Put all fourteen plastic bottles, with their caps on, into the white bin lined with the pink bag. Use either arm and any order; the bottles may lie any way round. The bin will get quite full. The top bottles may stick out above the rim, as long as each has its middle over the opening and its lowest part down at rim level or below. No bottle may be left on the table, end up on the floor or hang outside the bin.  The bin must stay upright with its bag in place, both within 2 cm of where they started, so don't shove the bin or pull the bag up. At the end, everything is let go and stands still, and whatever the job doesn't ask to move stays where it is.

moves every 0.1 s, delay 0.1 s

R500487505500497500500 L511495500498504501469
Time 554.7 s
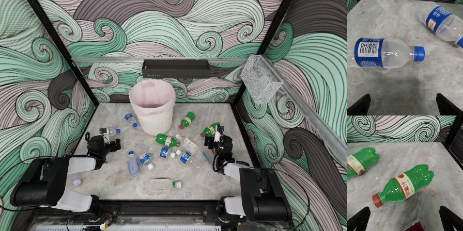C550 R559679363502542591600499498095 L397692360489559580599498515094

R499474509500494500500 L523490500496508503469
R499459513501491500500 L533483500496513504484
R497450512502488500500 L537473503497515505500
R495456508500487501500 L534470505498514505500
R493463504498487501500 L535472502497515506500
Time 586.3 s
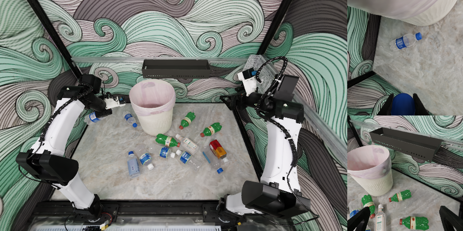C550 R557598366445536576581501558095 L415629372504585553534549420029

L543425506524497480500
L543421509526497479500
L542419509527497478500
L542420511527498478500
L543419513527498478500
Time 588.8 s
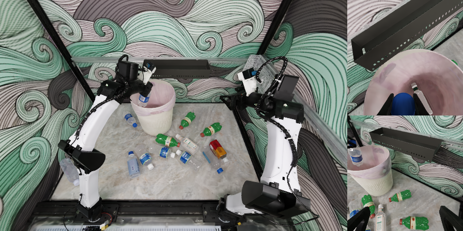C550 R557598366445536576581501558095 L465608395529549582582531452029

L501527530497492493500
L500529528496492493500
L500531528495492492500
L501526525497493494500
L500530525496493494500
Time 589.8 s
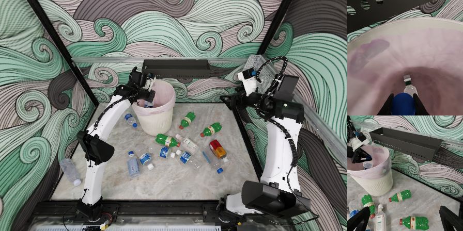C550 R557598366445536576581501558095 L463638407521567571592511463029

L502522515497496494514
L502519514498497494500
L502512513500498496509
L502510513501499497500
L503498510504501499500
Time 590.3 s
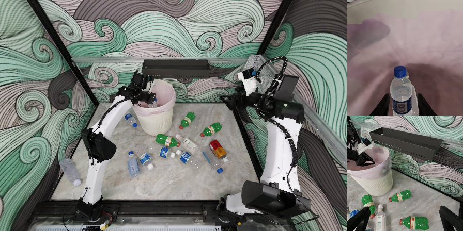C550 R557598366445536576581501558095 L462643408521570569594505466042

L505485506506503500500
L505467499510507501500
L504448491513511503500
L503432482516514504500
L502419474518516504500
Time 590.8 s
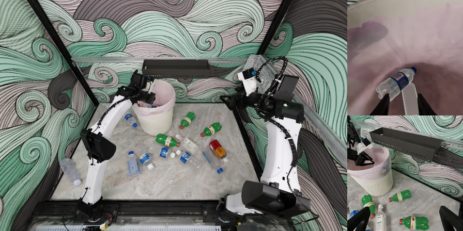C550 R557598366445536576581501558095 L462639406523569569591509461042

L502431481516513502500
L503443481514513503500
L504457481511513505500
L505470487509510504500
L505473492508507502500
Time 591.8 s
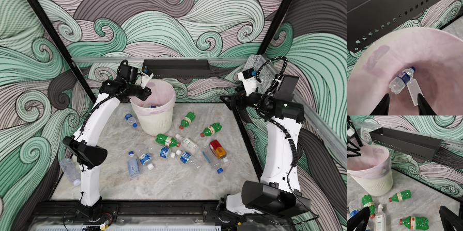C550 R557598366445536576581501558095 L461620396530563572583520448042

L504482502507502498500
L503483502506501498500
L501488502504500498500
L501494501
hold
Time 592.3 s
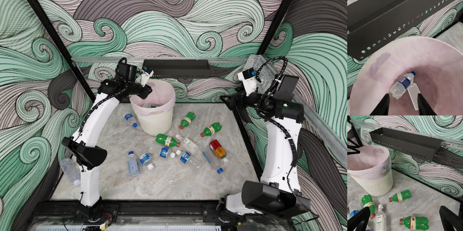C550 R557598366445536576581501558095 L462615397533558575582522447042

hold
L499502500
L499503500
L499503500
L499503500
L499502500
L499503500
L499502500
L500503500
L499502500
L499502500
L500502500
L499502500
L501494488501502501500
L502486477502504502500
L505481464503507503500
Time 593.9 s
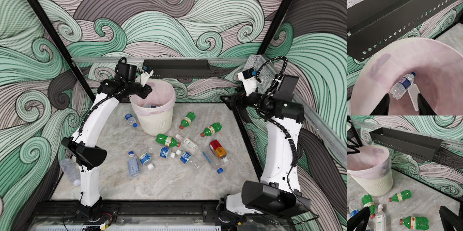C550 R557598366445536576581501558095 L462615395533559574582522447042

L508476458505509504500
L508483462504509505500
L508492464503509506500
L508502465501510508500
L507509473500508507500
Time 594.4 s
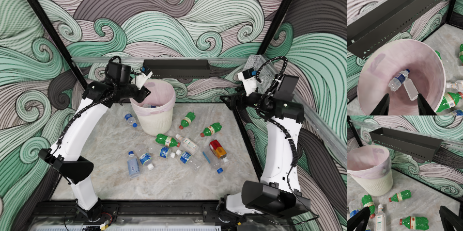C550 R557598366445536576581501558095 L464606377538556573575527440042

L508512471500509508522
L508518467500510510522
L508517473500509509511
L509519473501510510500
L508522474501510511500
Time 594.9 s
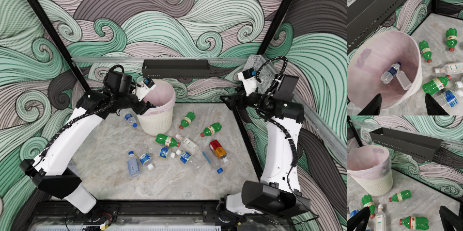C550 R557598366445536576581501558095 L467609364542560568564532431063

L507528474499510512500
L508530475499512514500
L507533476499513516500
L505534479498511515500
L504538477497512517500
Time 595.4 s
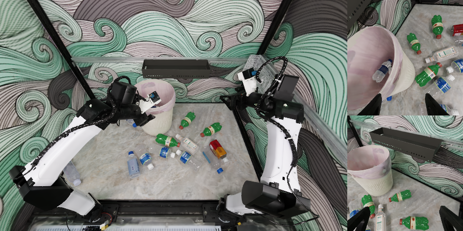C550 R557598366445536576581501558095 L471618352544567559548538421063

L502541476497513519500
L500534481497511516500
L499536479497513517500
L498538478497514519500
L497544473496517521500
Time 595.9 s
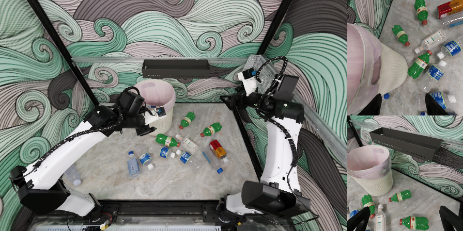C550 R557598366445536576581501558095 L473627344542575551528542414063

L496546472495519523500
L493545474495519523500
L492543475495519523500
L491544476495520523500
L489545476494521524500
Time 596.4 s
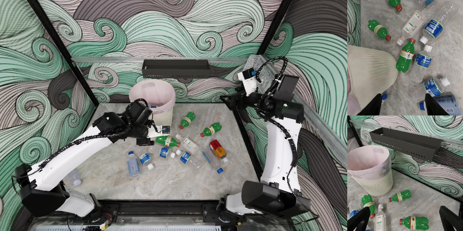C550 R557598366445536576581501558095 L474639334535585539498542409063

L488547478494521525500
L488548479493521525500
L487550480493522526500
L486551480492522526500
L484550480492522526500
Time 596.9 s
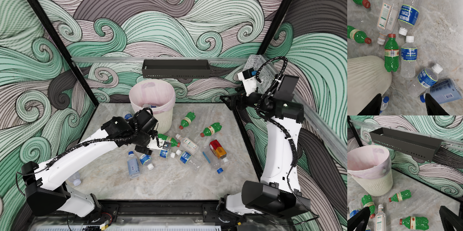C550 R557598366445536576581501558095 L473649327525592529467537413063

L483548481492522526500
L482547481492522526500
L481546482492522526500
L482539485492517521500
L481535486492515520500
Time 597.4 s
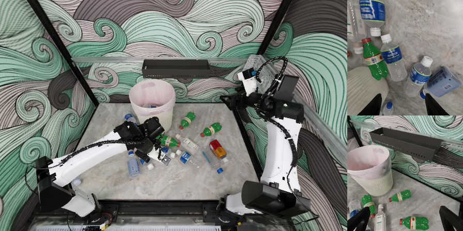C550 R557598366445536576581501558095 L471659323513597521441524423063

L481532487493514519500
L482533486493513519500
L482532486492512519500
L482530487492510518500
L482529488493510517500
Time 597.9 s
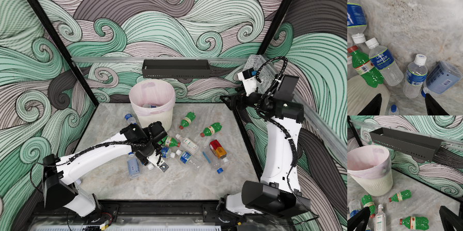C550 R557598366445536576581501558095 L470663321506598518429517432063

L482528488493510517500
L481528487493510517500
L482527488493508516500
L482524489493505515500
L483522490493504513500
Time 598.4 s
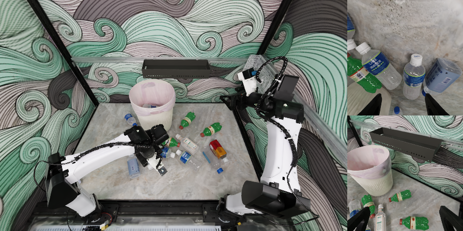C550 R557598366445536576581501558095 L469666320502599517423512438063

L484520490494503512500
L484519490494502512500
L484519491494502512500
L486517492494501510500
L490511494496501507500
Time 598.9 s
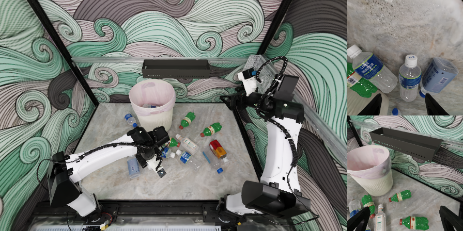C550 R557598366445536576581501558095 L467670318495599513421504439063

L494504497498501503500
L497500499
hold
hold
hold
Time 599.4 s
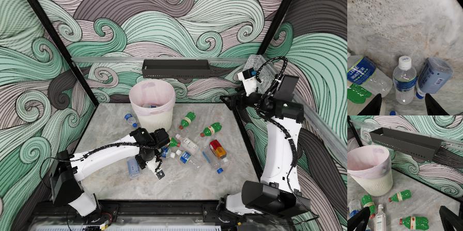C550 R557598366445536576581501558095 L465671317492599512420501440063

hold
L501511500504500503500
L501523499508500506500
L502536499513500509500
L504542503518500509500
L506533508517499506500
L506530514517498504500
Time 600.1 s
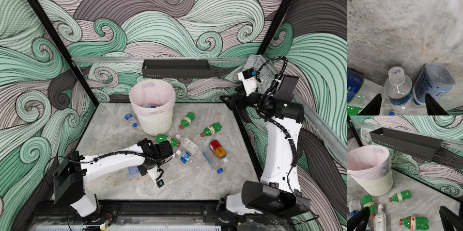C550 R557598366445536576581501558095 L463685313478595522418494444063

L506529518517497503500
L504529516514497502500
L503528513510497500500
L505515511507498498500
L506506510506498497500
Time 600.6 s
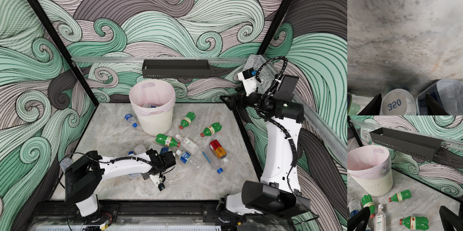C550 R557598366445536576581501558095 L463696316473591532418496442063

L506501508504498497500
L504501506503498498500
L503501505503498499500
L502501504503499499500
L502501503502499499460
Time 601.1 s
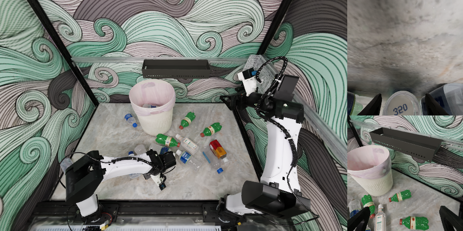C550 R557598366445536576581501558095 L464696318475591534419500442063

L501500503501499500460
L500501501501499500472
L500500500500500500489
L501500500500500500489
L500500500500500500490
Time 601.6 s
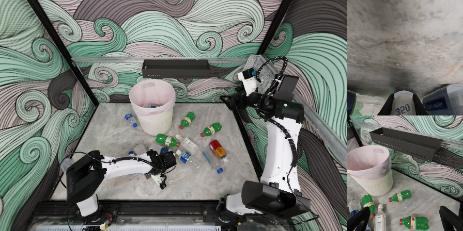C550 R557598366445536576581501558095 L464696318475590535419501441028

hold
L501493499
L501485498
L502470497
L505456497
L506460498
L503470497
L498481496
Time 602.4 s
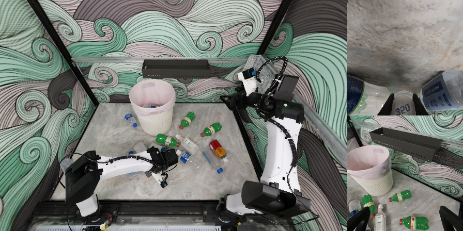C550 R557598366445536576581501558095 L465688318474590535419500441028

L498486497
L501486498
L503487499501501497490
L504490500
L503495501
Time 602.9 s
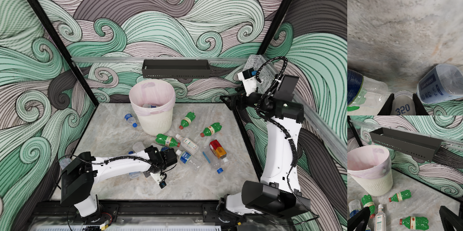C550 R557598366445536576581501558095 L465685317475590535419500441028

hold
hold
hold
L504490503500496495507
L507479507501492490500
L511465511502488484500
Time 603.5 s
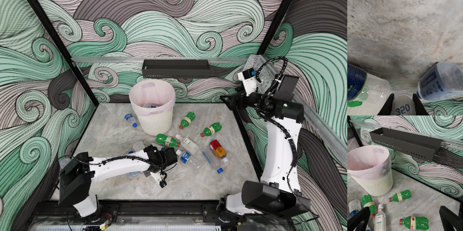C550 R557598366445536576581501558095 L466683318477591535420503440028

L511455513503485481500
L509452513502483479500
L508453512502482479500
L507455511501482479500
L508455511501482478500
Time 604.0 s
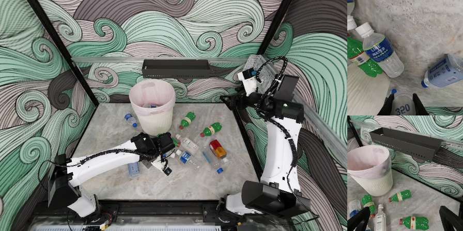C550 R557598366445536576581501558095 L470663324493592538436525427028

L508453512501483477500
L508452512501483476500
L507450513502483476500
L507450513502484475500
L507450514503484475500
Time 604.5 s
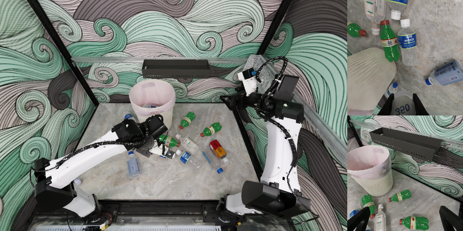C550 R557598366445536576581501558095 L472643329511590542462543418028

L506449515503484474500
L506447516504485474500
L505446517504485473500
L504444518505486473500
L504443519506486472500
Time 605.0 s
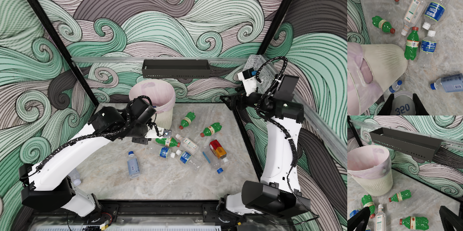C550 R557598366445536576581501558095 L472623335526582551492554416028

L503442520507487472500
L503442521507488471500
L502440524508488471500
L502438526510489470500
L503438530511489470500
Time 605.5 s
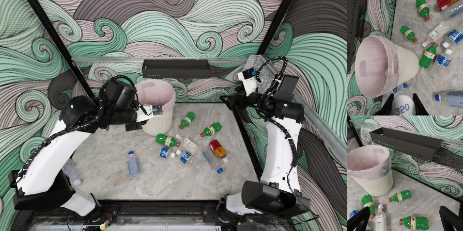C550 R557598366445536576581501558095 L468602340539567563523559423028

L505441535511490471500
L507445540512491472500
L510450545512492473500
L513462550510493476500
L514466554510494477500
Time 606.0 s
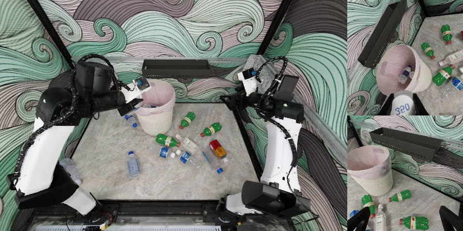C550 R557598366445536576581501558095 L464585351545549575549556434028

L515475557509494478500
L515481558508495479500
L515482545508497483500
L515489545506498485500
L514493545505497485500
